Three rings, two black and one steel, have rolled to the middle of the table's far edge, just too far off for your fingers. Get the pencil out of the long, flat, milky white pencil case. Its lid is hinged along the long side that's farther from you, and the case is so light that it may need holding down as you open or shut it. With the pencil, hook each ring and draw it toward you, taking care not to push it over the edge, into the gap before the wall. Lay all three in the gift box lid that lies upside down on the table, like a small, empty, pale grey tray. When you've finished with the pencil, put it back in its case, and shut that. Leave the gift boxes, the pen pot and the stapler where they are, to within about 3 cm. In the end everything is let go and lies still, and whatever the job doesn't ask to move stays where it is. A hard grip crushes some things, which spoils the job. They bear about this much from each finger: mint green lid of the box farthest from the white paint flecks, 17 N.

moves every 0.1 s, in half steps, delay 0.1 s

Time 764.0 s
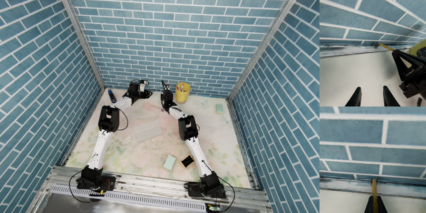C551 R516703457498520598600497502006 L483700442563546562576450460030

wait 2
R504504502
R502510502
R502514504
R500518504
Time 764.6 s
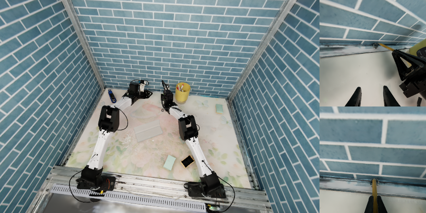C551 R516703458498520598600497503006 L483700442563546562576450460030

R500516504
R500514504
R500508504
R500506504
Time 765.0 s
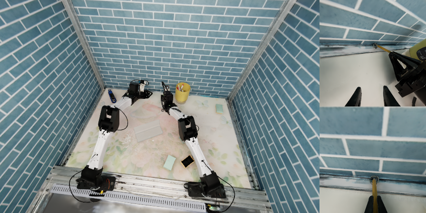C551 R517707458498521598600497503006 L483700442563546562576450460030

R500506504
R500508504
R500508504
R502508502
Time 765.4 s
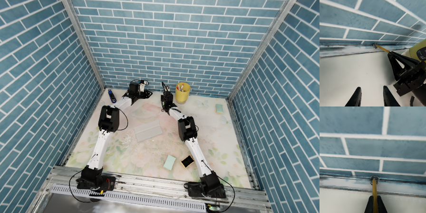C551 R517707458498520598600497503006 L483700442563546562576450460030

R502506502
R502504502
R500504500
R500504500
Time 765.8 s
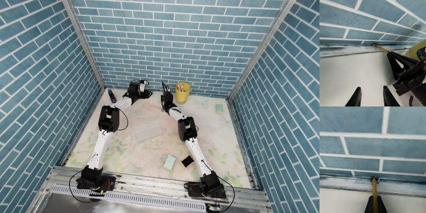C551 R517708459498520598600497503006 L483700442563546562576450460030

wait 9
R500504500
R500506502
R500506502
R500508502
R502504502
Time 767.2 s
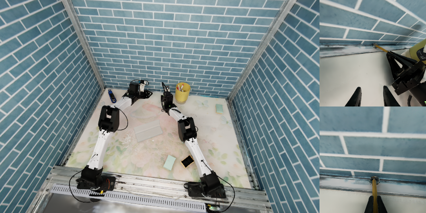C551 R517708459498519598600497502006 L483700442563546562576450460030

R502504502
R502504502
R502504502
R502504502
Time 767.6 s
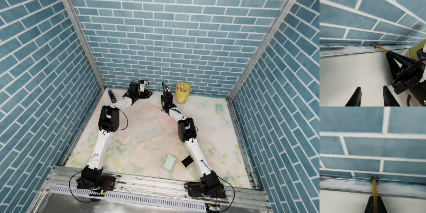C551 R516708460498519598600497502006 L483700442563546562576450460030

R504504502
R502504502
R502506502
R502504502
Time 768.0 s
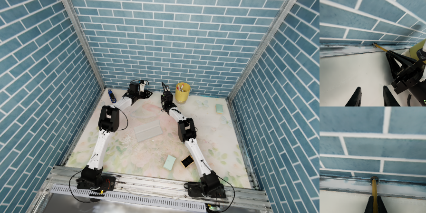C551 R516708460498520598600497502006 L483700442563546562576450460030

R502506500
R502506500
R502506500
R502506500
R502506500
R502506500
R502506500
R502504500
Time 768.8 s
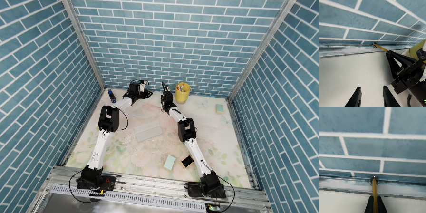C551 R516708460498520598600497502006 L483700442563546562576450460030

R502504500
R502504500
R502508500498500498508
R504512498496500498500
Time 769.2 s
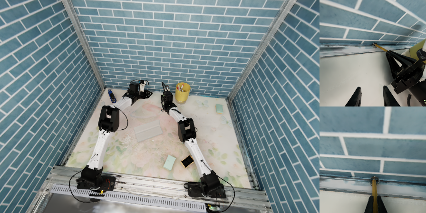C551 R516708460498520598600497502006 L483700442563546562576450460030

R504514498494500498500
R504516496494500496500
R504516496492500497500
R504518496490500497500
R504520494490500497500
R504522494488500495500
R505524494488500495500
R505524492486500495500
R505526492486500495500
R505528492486500495500
R505528492486500495500
R505528492486500495500
R505528492486500495500
R505528492486500495500
R505528492486500495500
R505526492486500495500
R505528492486500495500
R505524492488500495500
R505524492488500495500
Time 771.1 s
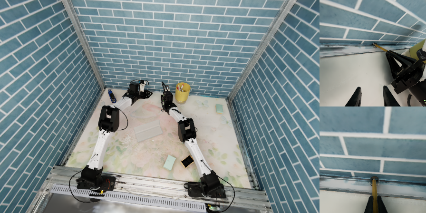C551 R516708460498520598600497503006 L483700442563546562576450460030

R503524492488500495500
R503524492490500495500
R502524494492500497500
R502522494494500496500
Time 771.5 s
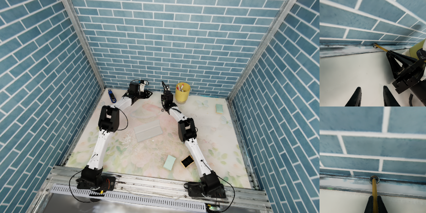C551 R517708460498523597600496503006 L483700442563546562576450460030

R500522496
R500520496
R500518496
R500518498
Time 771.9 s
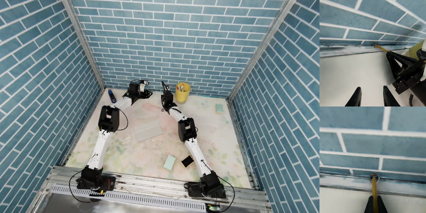C551 R517709459498524597600495503006 L483700442563546562576450460030

R500518498
R500516498
R500516498
R500516498
R500514498
R500516498
R500516498
R500516498
R500514498
R500514498
R500514498
R500518498
R500520496496500498500
R500522496
R500524496
R502528496494500498500
R502530494494500498500
R502530494492500499500
R502532494492500499500
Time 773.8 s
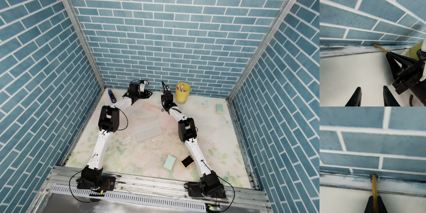C551 R517709459498525597600495503006 L483700442563546562576450460030

R502530494492500499500
R502530494492500499500
R502530494492500499500
R502530494494500498500
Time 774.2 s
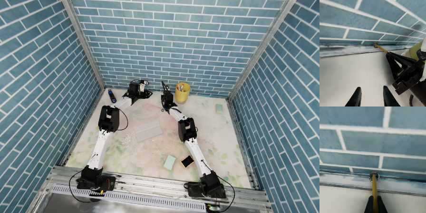C551 R517709459498525597600495503006 L483700442563546562576450460030

R502528496494500498500
R502530496494500498500
R502528496
R502528496
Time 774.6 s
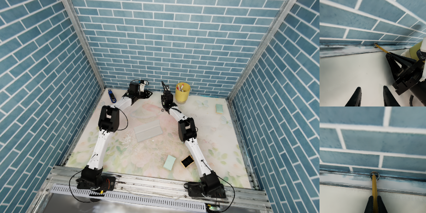C551 R517710459498526597600495503006 L483700442563546562576450460030

R502528496
R502528496
R500528496
R502528496
R502528496
R502528496
R502528496
R502528496494502498500
R502530494494500498500
R502530494492500499500
R502530494494500498500
R502528494494502498500
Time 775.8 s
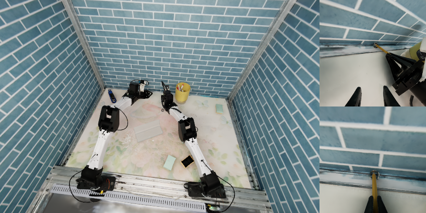C551 R517710459498527596600494503006 L483700442563546562576450460030

R502528496494502498500
R502526496494502498500
R502524496
R502522498498500500509
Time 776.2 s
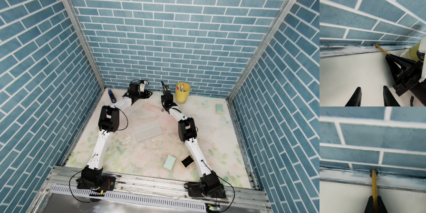C551 R517711458498529596600494504006 L483700442563546562576450460030

R502520500
R502518500
R502508504
R502504504
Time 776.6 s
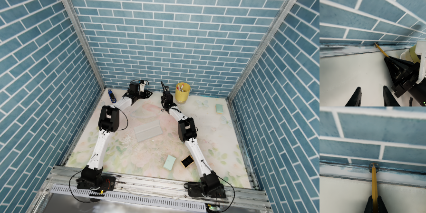C551 R517713457499532595600493504006 L483700442563546562576450460030

R502504504
R502506504
R502506504
R502506504
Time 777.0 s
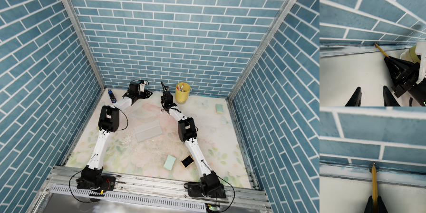C551 R517713457499532595600493504006 L483700442563546562576450460030

R502506504
R502506506
R502506504
R502506504
R502504504
R502504506504500502490
R502504506
R502502506
R502498506
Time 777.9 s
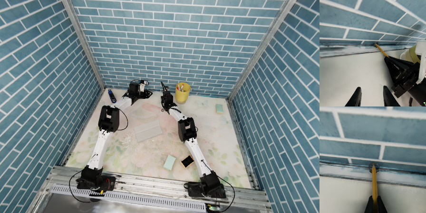C551 R517713457499532595600493504006 L483700442563546562576450460030

R503492508506502504500
R501488508506502504496
R501484508508500503496
R501480508508500503496
R501480508508500503496
R501476508508500503496
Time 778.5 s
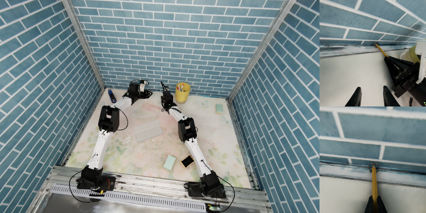C551 R517713457499532595600493504005 L483700442563546562576450460030

R501476508508500503496
R501476508508500503496
R501476508508500503496
R501476508508500503496
R501476508508500503496
R501476508508500503496
R501478508508500503496
R501476508508502503496
R501476508508500503496
R501476508508500503496
R501476508508500503496
R501476508508500503496
R501476508508502503496
R501476508508500503496
R501476508508500503496
R501476508508500503496
R501476508508500503496
R501476508508500503496
R501476508508500503496
R501476508508500503496
R501476508508500503496
R501476508508502503496
R501476508508500503496
R501474508508500503496
R501470508508500503496
R501466508506500504496
R501464508506500504496
R500460506506502502496
R500458506506502502496
R500458506506502502496
R500454506506502502496
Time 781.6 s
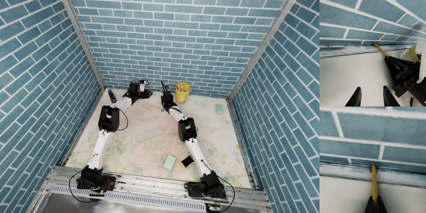C551 R517713457499533594600493504005 L483700442563546562576450460030

R498454506506502502496
R498454506506502502496
R497456508508502503496
R497454508510502503496
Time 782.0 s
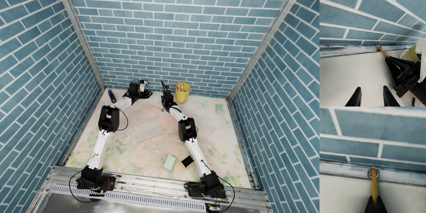C551 R518713457499536593600492504005 L483700442563546562576450460030

R495456510512502503496
R495456510512500503496
R495456510512500503496
R495456510512500505496
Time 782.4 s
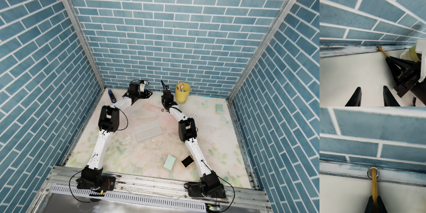C551 R518713457499537593600491504005 L483700442563546562576450460030

R495458510512500505496
R495458510512500503496
R495460508512500503496
R495460510512500503496
R493462509512500505496
R493462509510500505496
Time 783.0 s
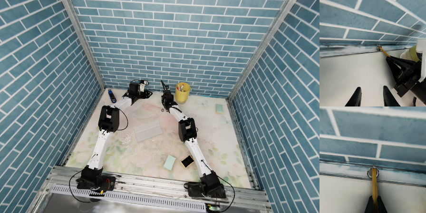C551 R518713457500537593600491504005 L483700442563546562576450460030

R493468507510500503496
R494472504506500504496
R494480502
R494484500
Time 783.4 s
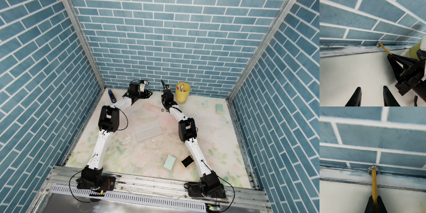C551 R518710458500533594600492503005 L483700442563546562576450460030

R496486500
R498488502
R498488502
R498490502
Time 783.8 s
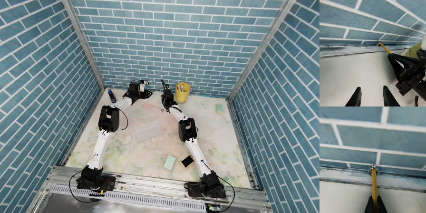C551 R518709458500533594600492503005 L483700442563546562576450460030

hold
hold
hold
R496496500502500506496
R494492500503500510496
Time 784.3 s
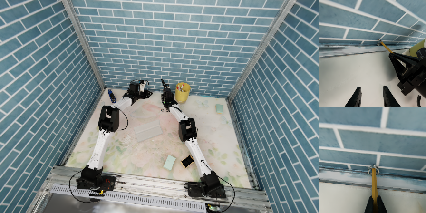C551 R518708458500533594600493503005 L483700442563546562576450460030

R494486498503500508496
R492482499502498506496
R490474499502496504496
R490468497504496504496
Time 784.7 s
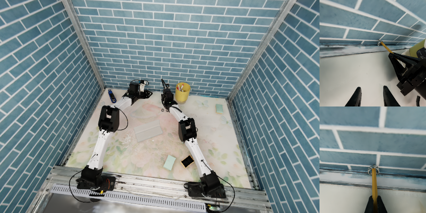C551 R518708458500533594600495501005 L483700442563546562576450460030

R490464497506496502496
R490458497508496501496
R492454497510496501496
R494450496510496501496
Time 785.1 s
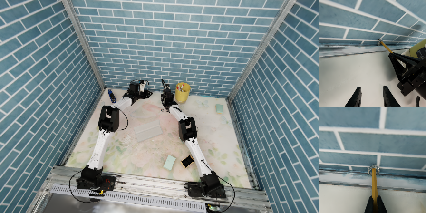C551 R518708458500531595600496502005 L483700442563546562576450460030

R494448496514496501496
R494450495514496499496
R494454495516496499496
R494456495518498499496
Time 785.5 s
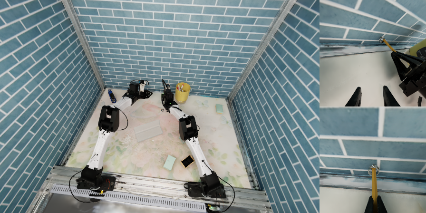C551 R518705458499527596600497502005 L483700442563546562576450460030

R494458495520498496496
R494460495520498496496
R493456493522498496496
R493452493522498496496
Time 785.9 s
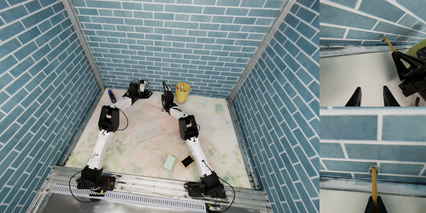C551 R518705457499518598600498502005 L483700442563546562576450460030

R491452491522498496496
R491454489522498496496
R491458485522498496496
R489460483522498494496
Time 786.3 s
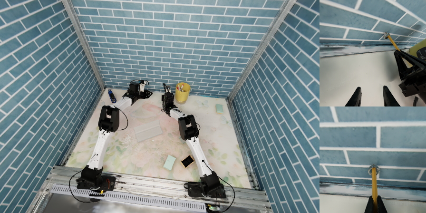C551 R518702457499508600600499502005 L483700442563546562576450460030

R488462479520498494496
R486462475518498495496
R485464469516498495496
R485464465514498495496
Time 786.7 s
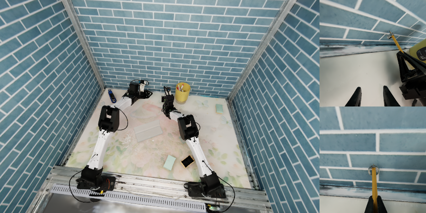C551 R518701454498499600600498501005 L483700442563546562576450460030

R485464461512498495496
R485466459512498495496
R484468455510500495496
R486472453508500495496
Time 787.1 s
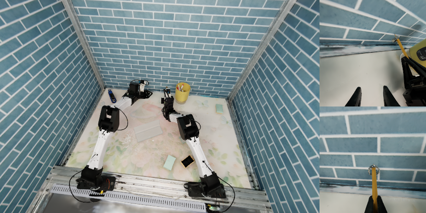C551 R517700450498494600600498502005 L483700442563546562576450460030

R486476451504500496496
R488478453
R488478453
R490480455
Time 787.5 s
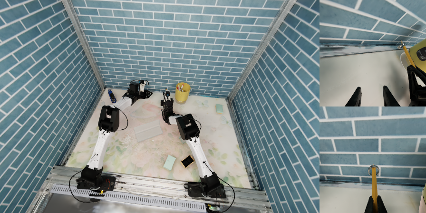C551 R516698443498491600600498501005 L483700442563546562576450460030

R491484465
R489486469500498494496
R492488471500498494496
R492492471497498492496
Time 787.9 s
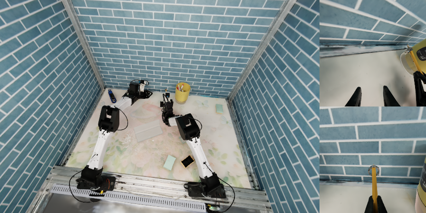C551 R515697439498489599600499501005 L483700442563546562576450460030

R492492471495500492496
R490492471495500492496
R490492473496498494496
R492494475498498494496
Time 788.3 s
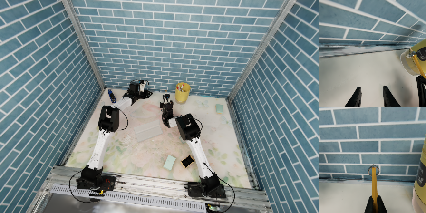C551 R515696436499489599600499501005 L483700442563546562576450460030

R492496477496498494496
R494498480495498492496
R493496483495498492496
R491494485495498492496
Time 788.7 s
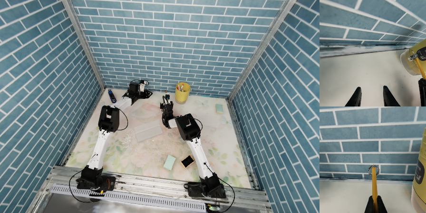C551 R515696435499488599600499501005 L483700442563546562576450460030

R491496487495498492496
R493496487495498492496
R493498487493498493496
R493496491496498494496
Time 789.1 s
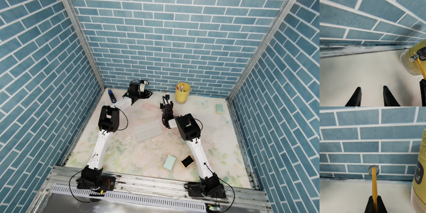C551 R515696434498488599600498502005 L483700442563546562576450460030

R494500495
R498510498496500496496
R500518498494500496496
R502518500494500498496
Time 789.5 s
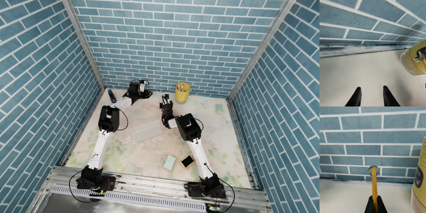C551 R514693433497487599600497502005 L483700442563546562576450460030

R502512500
R502506500
hold
hold
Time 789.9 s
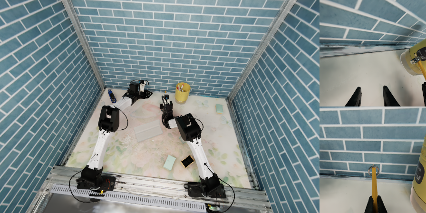C551 R514695433497490599600496502005 L483700442563546562576450460030

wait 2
R502498500498498500496
R504496500496496500496
R508492499492494501496
R510484501492492501496
R510480499490490503496
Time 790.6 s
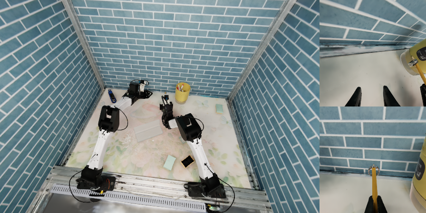C551 R514696432496494600600495504005 L483700442563546562576450460030

R516482501488488503496
R522490498486488501496
R524494498484488501496
R522496494484488499496
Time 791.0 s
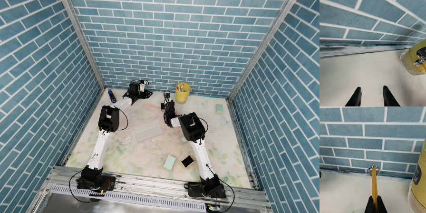C551 R516693431491499600599495509005 L483700442563546562576450460030

R519496492484488499496
R521496486484488499496
R524498480484488501496
R529502468484488501496
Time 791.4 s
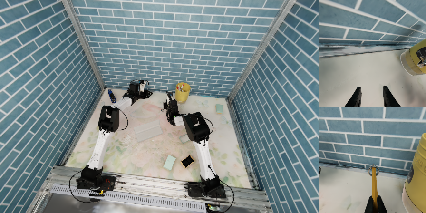C551 R519692429486507599599495514005 L483700442563546562576450460030

R531506459484488501496
R532508449486490501496
R530510445488490501496
R528510444490492501496
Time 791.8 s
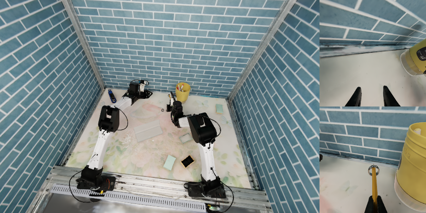C551 R524693422482516597598496519005 L483700442563546562576450460030

R526508446490492501496
R526508446492494501496
R524506446492494501496
R522508446492496501496
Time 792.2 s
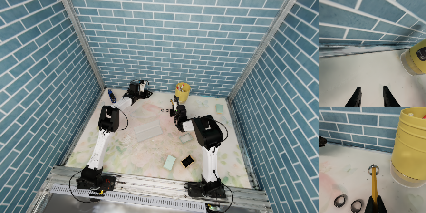C551 R528695411479523595597497523005 L483700442563546562576450460030

R520510452494496500496
R514506469
R512508477498498500496
R511504481498498500496
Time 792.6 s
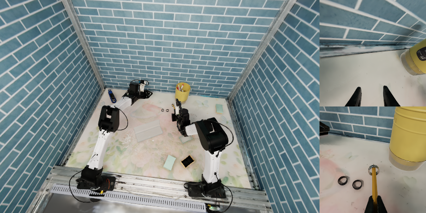C551 R531697403477527594597497524005 L483700442563546562576450460030

R511500485
R509498487
R509502489500500500496
R509504491
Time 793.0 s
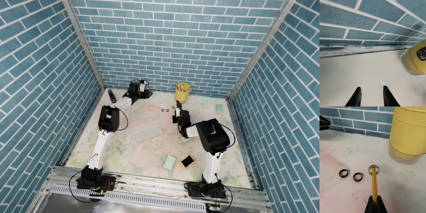C551 R532699399477530593597497525005 L483700442563546562576450460030

R507502493
R507502493500500500496
R506498498
R504496500
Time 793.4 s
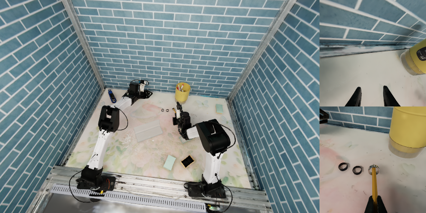C551 R532701397477532592597497525005 L483700442563546562576450460030

R504498500
R504502500
R504498502
R502494504
